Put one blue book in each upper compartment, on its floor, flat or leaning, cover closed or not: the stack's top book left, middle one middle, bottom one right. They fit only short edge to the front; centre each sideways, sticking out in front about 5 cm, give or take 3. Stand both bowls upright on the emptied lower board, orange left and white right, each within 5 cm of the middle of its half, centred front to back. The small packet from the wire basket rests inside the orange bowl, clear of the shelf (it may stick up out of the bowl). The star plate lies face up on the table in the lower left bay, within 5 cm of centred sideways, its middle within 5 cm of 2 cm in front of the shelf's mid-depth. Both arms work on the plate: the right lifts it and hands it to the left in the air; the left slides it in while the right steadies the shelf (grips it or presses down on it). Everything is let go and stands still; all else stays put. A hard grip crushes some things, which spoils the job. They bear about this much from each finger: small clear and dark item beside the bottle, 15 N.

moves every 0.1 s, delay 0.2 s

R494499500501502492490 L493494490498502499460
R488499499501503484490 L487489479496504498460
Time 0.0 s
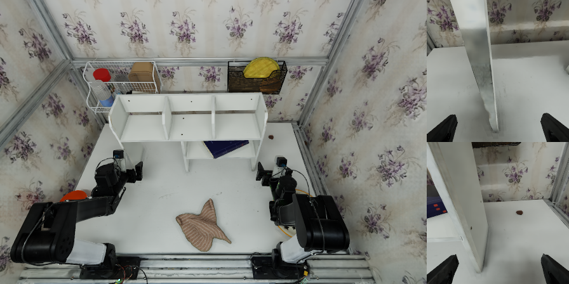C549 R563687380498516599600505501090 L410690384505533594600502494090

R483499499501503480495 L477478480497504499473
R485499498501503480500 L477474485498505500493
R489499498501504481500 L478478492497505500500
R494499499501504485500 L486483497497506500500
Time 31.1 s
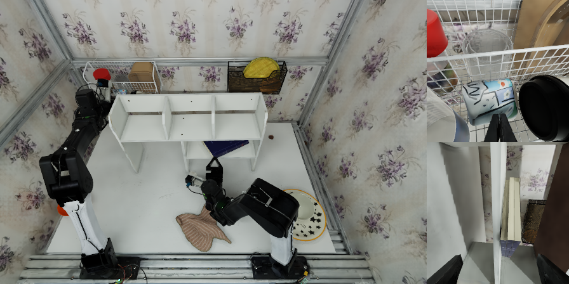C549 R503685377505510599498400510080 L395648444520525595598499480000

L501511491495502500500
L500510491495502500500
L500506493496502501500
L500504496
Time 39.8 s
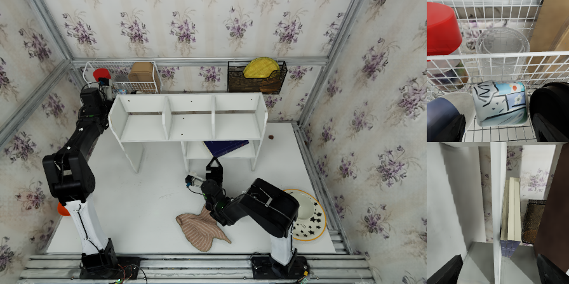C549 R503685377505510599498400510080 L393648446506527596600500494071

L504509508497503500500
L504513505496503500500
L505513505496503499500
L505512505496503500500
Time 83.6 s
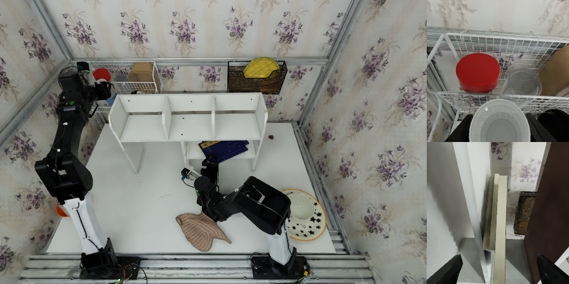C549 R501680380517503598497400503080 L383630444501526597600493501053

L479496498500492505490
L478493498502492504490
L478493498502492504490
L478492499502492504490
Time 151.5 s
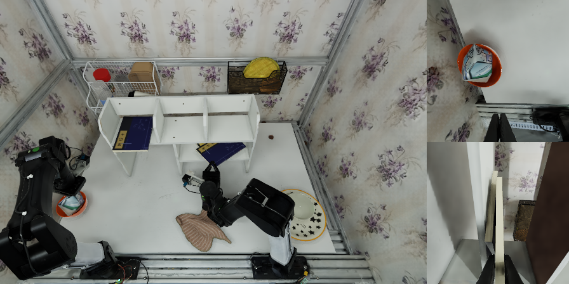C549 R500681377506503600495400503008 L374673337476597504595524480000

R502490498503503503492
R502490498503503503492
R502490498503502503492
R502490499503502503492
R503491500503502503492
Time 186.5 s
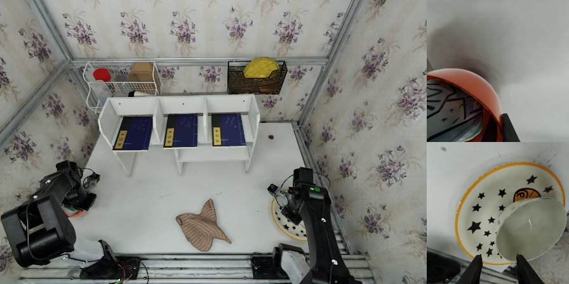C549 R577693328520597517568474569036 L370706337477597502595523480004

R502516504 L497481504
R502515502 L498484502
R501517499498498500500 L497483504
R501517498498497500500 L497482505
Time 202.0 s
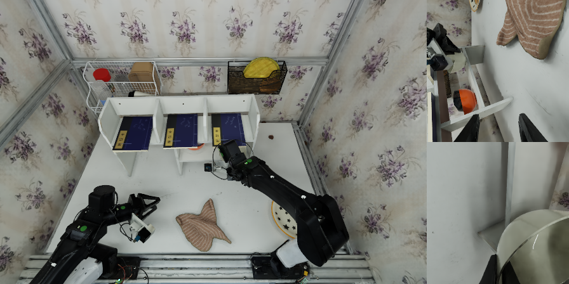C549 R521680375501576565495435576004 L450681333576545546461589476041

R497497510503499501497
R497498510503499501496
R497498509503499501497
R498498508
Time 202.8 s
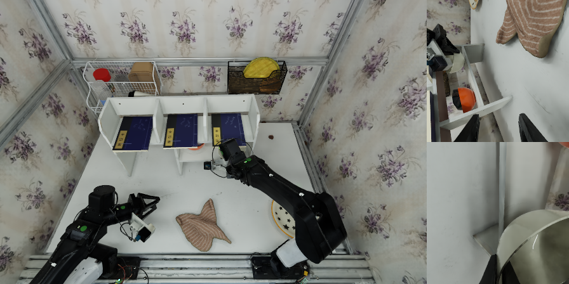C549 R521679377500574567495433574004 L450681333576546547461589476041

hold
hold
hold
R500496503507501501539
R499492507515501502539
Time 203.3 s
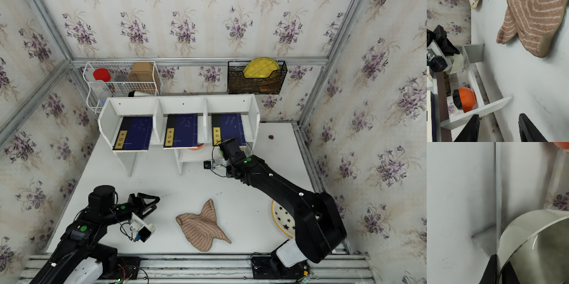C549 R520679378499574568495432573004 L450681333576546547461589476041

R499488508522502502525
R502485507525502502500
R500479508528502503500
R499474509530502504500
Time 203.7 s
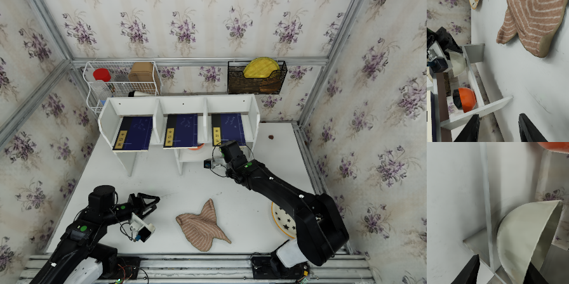C549 R520678380498564576497424564042 L450681333576546547461589476041

R499475507529502504500
R499477505528502503500
R500482505524501502500
R500488506520501500500
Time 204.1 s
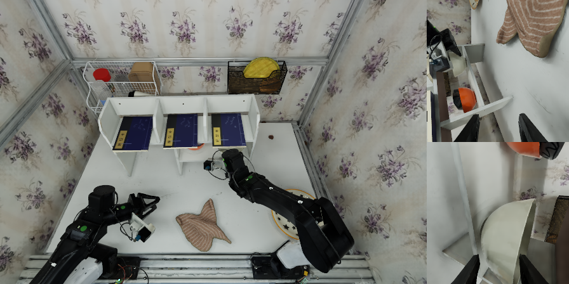C549 R520675383497544590499410544042 L450681333576546547461589476041

R500495512512500499500
R500504518505500498500
R501506522
R500502527
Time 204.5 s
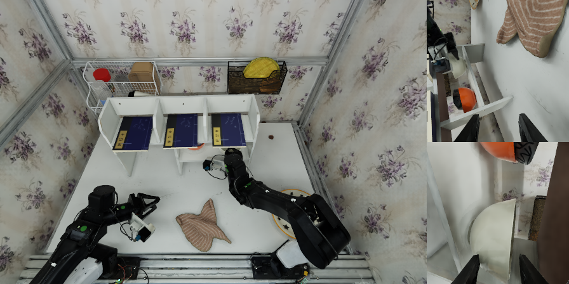C549 R519673386496528596499404528042 L450681333576546547461589476041

R499497524502500500500
R498497520
R500499508501500499500
R502501500500501499500
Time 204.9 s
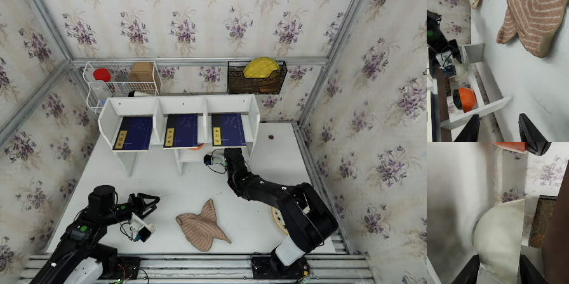C549 R520675393498529596497404528042 L450681333576546547461589476041

R505501481499502498500
R507502467498503498500
R512503455498504497500
R513504449497507496500
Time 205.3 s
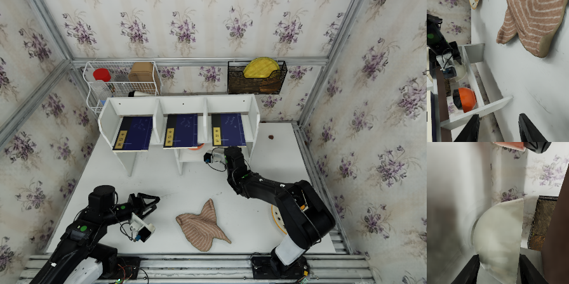C549 R520674394499528596497404528042 L450681333576546547461589476041

R517509449496510496500
R520513451494512495500
R526519451492518494500
R530522452492522494500
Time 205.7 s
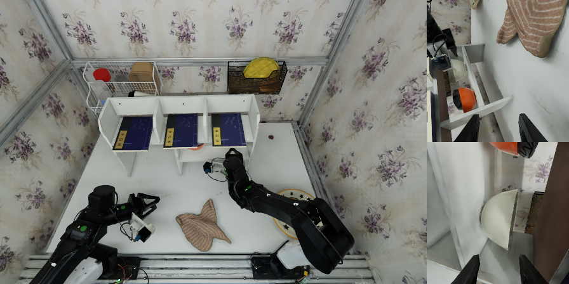C549 R521671380501527596495404528042 L450681333576546547461589476041

R528522462493520495500
R532524463493521495500
R535523462493522496500
R534522461494521498500
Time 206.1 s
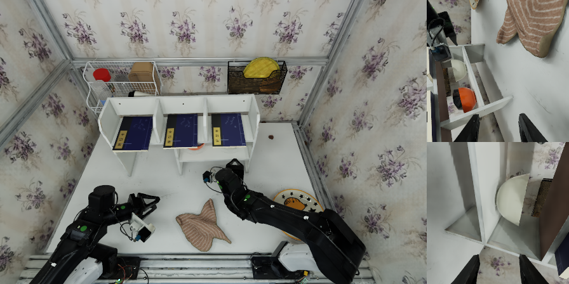C549 R523674369515532593496406533042 L450681333576546547461589476041

R534518462495521499500
R534514465496521500500
R534513466497521500500
R535515466496521499500
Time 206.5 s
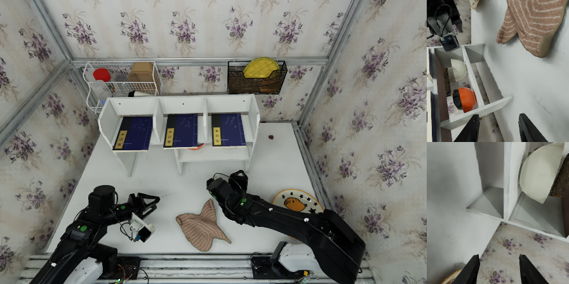C549 R529680359530539587502409541042 L450681333576546547461589476041

R537518465496521497500
R539518463496523498500
R540518461497525499500
R541519459497527501500
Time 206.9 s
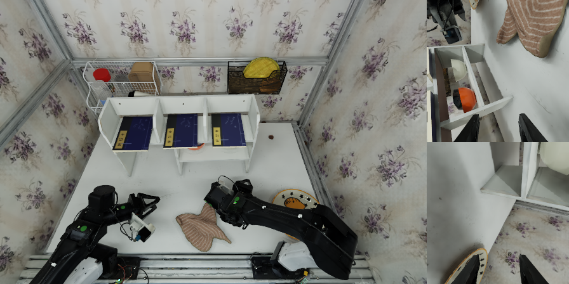C549 R535685351543546578513411545042 L450681333576546547461589476041

R540521457497528503500
R533514465498521502500
R533514465499521503500
R534517464499522503500
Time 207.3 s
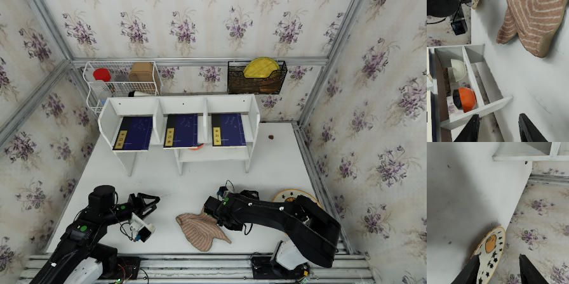C549 R542692342558550564528414542042 L450681333576546547461589476041

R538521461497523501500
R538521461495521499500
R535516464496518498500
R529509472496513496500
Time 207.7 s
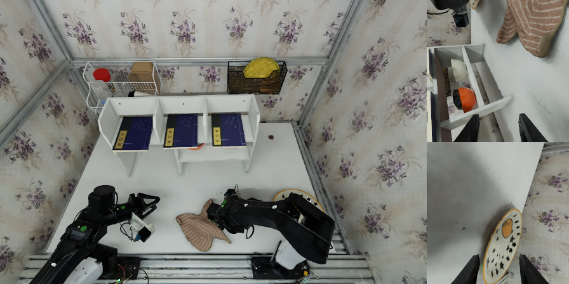C549 R548698335564556552545417534042 L450681333576546547461589476041

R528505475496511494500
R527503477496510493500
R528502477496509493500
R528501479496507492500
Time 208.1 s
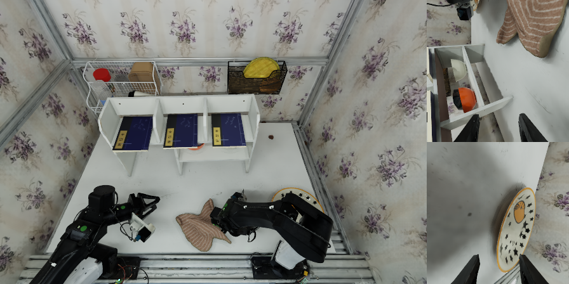C549 R551703329567560543553420529042 L450681333576546547461589476041

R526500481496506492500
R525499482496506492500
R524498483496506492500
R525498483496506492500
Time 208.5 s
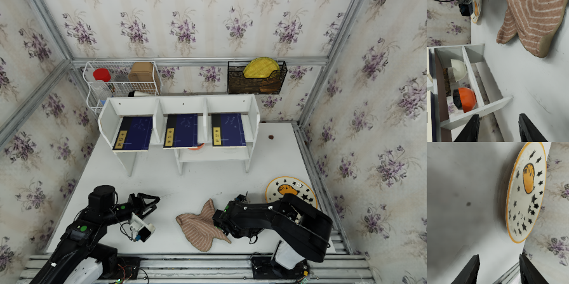C549 R554705326569562538556422526042 L450681333576546547461589476041

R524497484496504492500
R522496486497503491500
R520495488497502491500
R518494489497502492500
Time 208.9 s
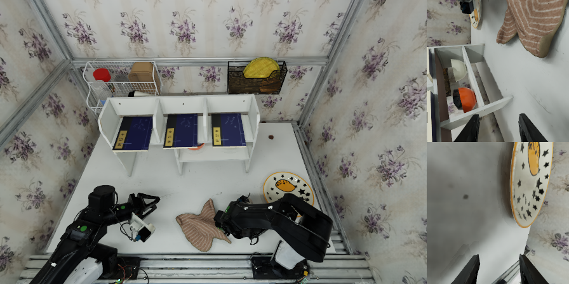C549 R555706324570563534558422524042 L450681333576546547461589476041

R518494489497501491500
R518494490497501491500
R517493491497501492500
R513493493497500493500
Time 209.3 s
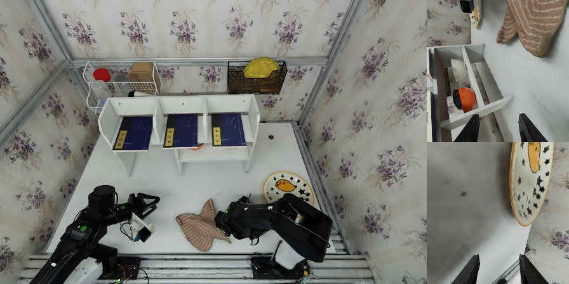C549 R556707324570563534558422523042 L450681333576546547461589476041

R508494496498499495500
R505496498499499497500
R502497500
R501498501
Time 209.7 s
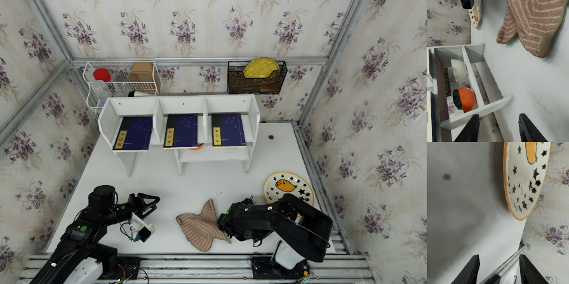C549 R560706321574559531554419525042 L450681333576546547461589476041

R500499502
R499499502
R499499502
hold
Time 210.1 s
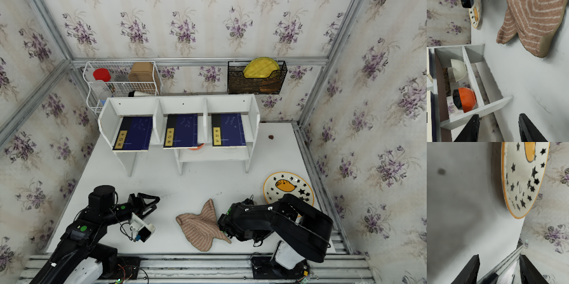C549 R560705321575559531553419526042 L450681333576546547461589476041

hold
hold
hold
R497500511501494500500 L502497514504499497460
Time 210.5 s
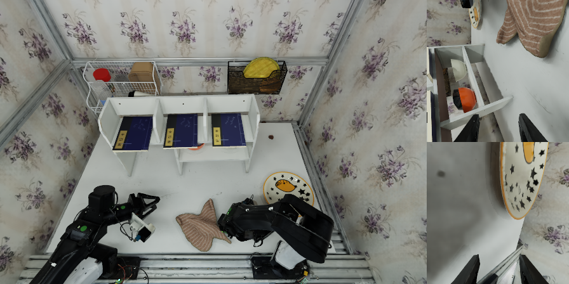C549 R560705321575558532553419525042 L450681333576546547461589476041

R496500521503487501500 L504494529509498495460
R495500523503486502500 L504493533510498494481
R494501528503483502500 L504494537510497494500
R491503532502480502500 L503493540510496493500
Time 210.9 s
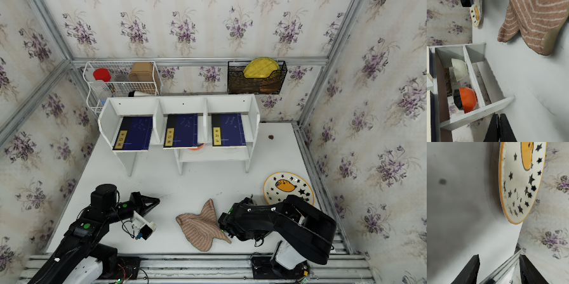C549 R560704323573558536551419527042 L451683336576544547462590478000

R494506531500478499500 L502496543509495493500
R496506529498477498500 L501498545509495493500
R494505523498482498500 L500497547510495492500
R492502517499488499500 L500496549511495492500
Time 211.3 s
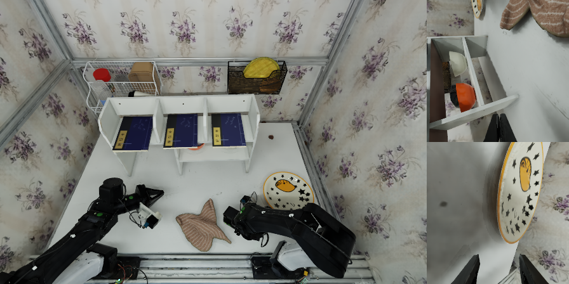C549 R561705330565559548547419536042 L452687347576540550466591478000

R489501513501493500500 L500494550511496492500
R492501509501496500500 L500493551512496493500
R494501507 L500485543512497494500
R495501506 L500486543511496494500
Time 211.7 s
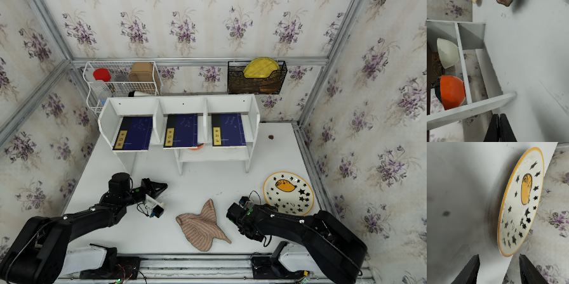C549 R561706333561559553541419543042 L453694359576538553471593476000

R496501505 L499492544509496494500
R497500503 L498500542505496495500
R499500502 L498503544505496495500
L500499545507496495500
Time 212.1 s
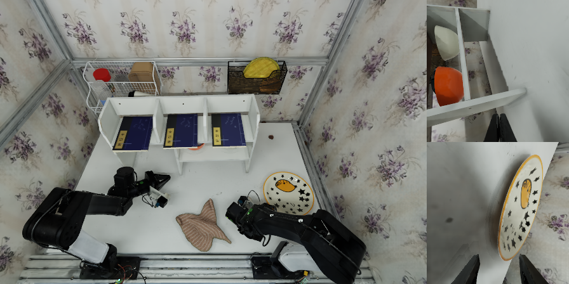C549 R560706334559559555540419543042 L454695369576533556474595480000

L500499546507496495500
L499498537506496496500
L498497531505496496500
L498498527504496497500
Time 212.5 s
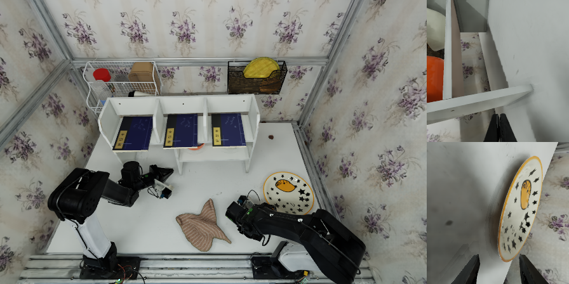C549 R560706335559559555540419543042 L455700380576530558477595481000

L498501526503496497500
L498502523502496498500
L497501520502496498500
L497500519501496498500
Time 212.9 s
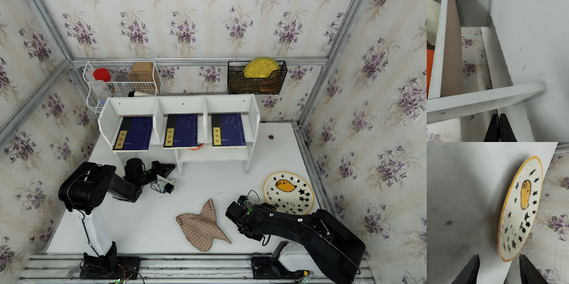C549 R560706335559559555540419543042 L456701387576526559480597483000

L497500518501496498500
L497502518501496499500
L497503517501496499500
L496502515501496499500
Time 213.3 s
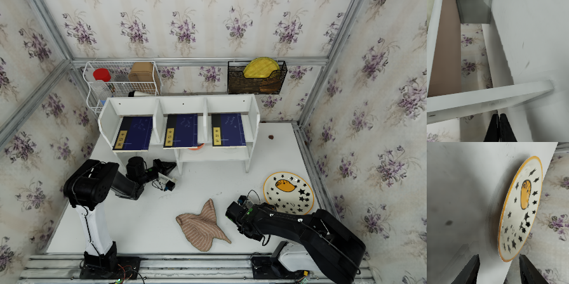C549 R560706335559559555541419543042 L457703391576525560481597484000

L496501513501496499500
L495499511501496499500
L495499510501496499500
L495499510501496499500
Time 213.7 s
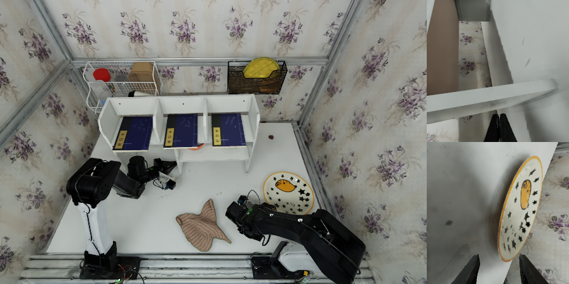C549 R560706335559559555540419543042 L457704393576525560482597483000

L495499510501496499500
L496499508501497499500
L498499505
L499500502
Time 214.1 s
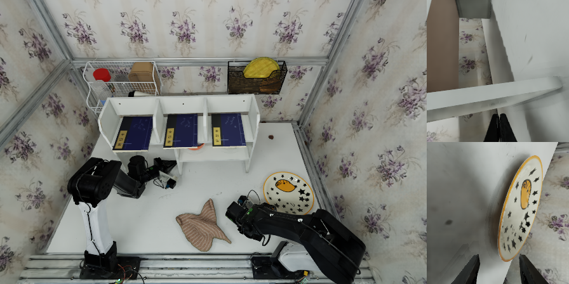C549 R560706335559559555540419543042 L457703394575524562483597484000

hold
hold
hold
hold
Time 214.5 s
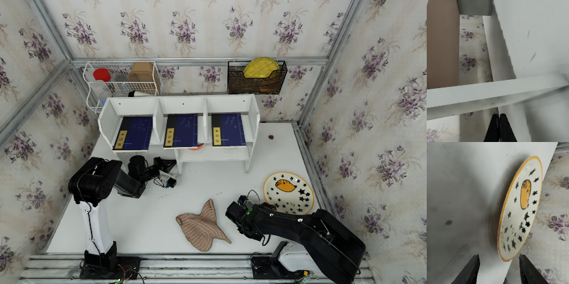C549 R560706335559559555540419543042 L456703395574523563483597484000

R501506506502500502486 L503500501
R503512512503500503486 L507500503
R509514516503500503493 L509500504
R513514517 L510501504
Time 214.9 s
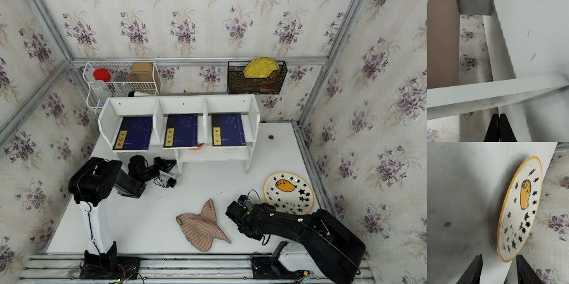C549 R560707336559559555542419541032 L456703395574523563483597484000

R507509514501496500500 L509502500
R505506513500495500500 L508502500
R505505511499495499500 L507502500
R509505509498496499500 L507502500
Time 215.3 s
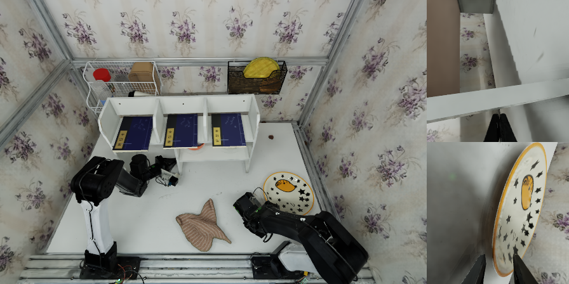C549 R565710339561559554544419539028 L458703397574522564484597485000

R506506506497496499500 L507502499
R500505504498495500500 L508503499
R497505503498496501500 L509503500
R496506501499497502500 L512503501
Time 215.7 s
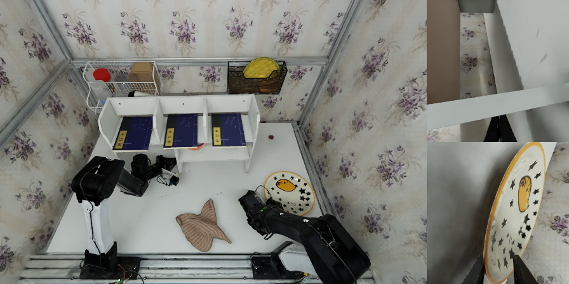C549 R569710341562558553541418540028 L459703397574522564484598485000

R497506500499497502500 L514503500
R496506500500498502500 L516502499498503501500
R497506500500498503500 L518502498498504500500
R497505500499498503500 L518501496498505500500
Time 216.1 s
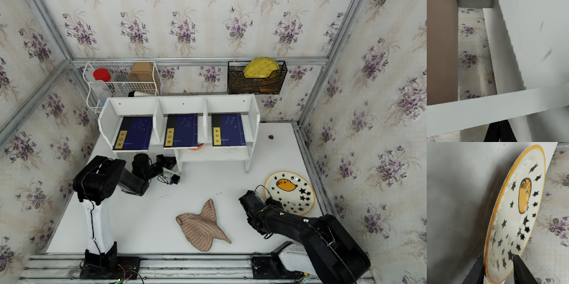C549 R569710342561557554540418542028 L459703399572522566484597485000

R497504499 L518501493499505500500
R498503499 L518501491499506500500
R499502499 L518501491499506500500
L518501491499507500500
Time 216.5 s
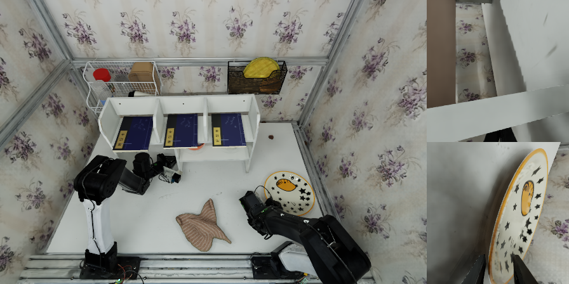C549 R568711342559559555541419543028 L459703401570523568483597484000

L518501490499507499500
L517501490499507499500
L516500491499506499500
L513501492499506499500
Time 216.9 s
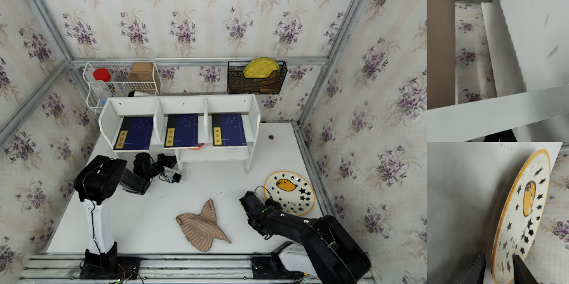C549 R568711342559560555541420543028 L459703401570523568483597484000

L508501493499505499500
L503501495499503499500
L500501497
L499501497
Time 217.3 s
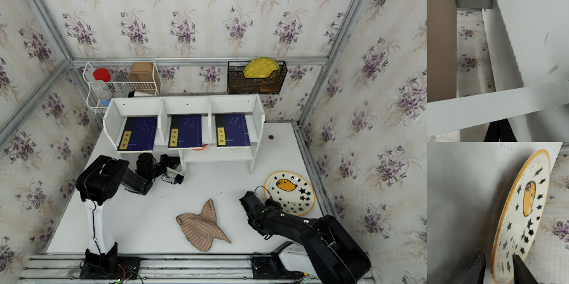C549 R568711342559560555541420543028 L463703399572523565483597484000

L500501497
L499501498
L499501498
L498501499
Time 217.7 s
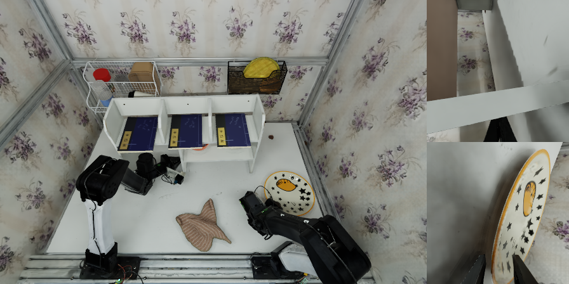C549 R568711342559560555541420543028 L463703399573523564483597484000

L498501500
L497501500
L497501501
L498501501
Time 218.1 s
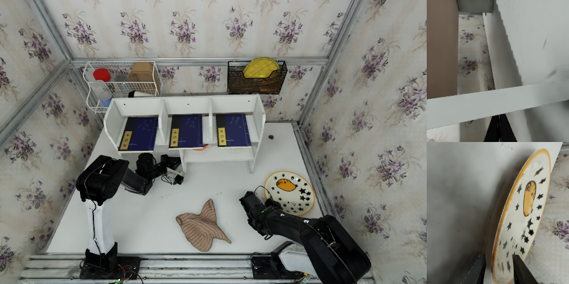C549 R568711342559560555541420543028 L464703399574523563483597484000

L498501501
L498501501
R502499501 L492498493501499501500
R502499503 L486494485502499500500
R503499504 L487491474503498500500
R503500504 L486481472507494500500
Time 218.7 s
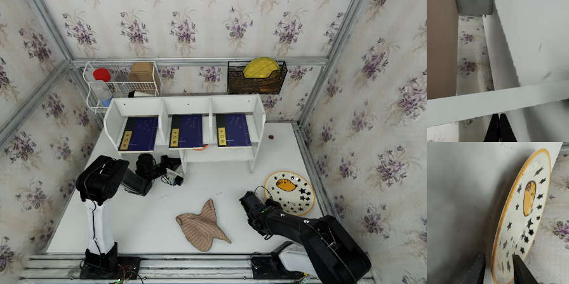C549 R568711342559560555541420543028 L464705396576524561483597482000

R502501504 L488473487510492500500
R500501503 L491474488510491501500
R499501502 L492479487508490501500
R499501502 L489484492507489501500
